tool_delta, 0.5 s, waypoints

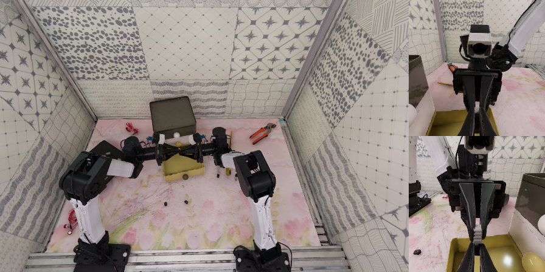R -92 756 483, -99 4 -13, -13 0 99, 8. L -110 732 481, 99 -2 15, 15 -3 -99, 8. Camera 908, 1 79 61, 100 -1 0

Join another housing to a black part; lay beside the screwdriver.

R531496499501502494492 L469508496499497493492
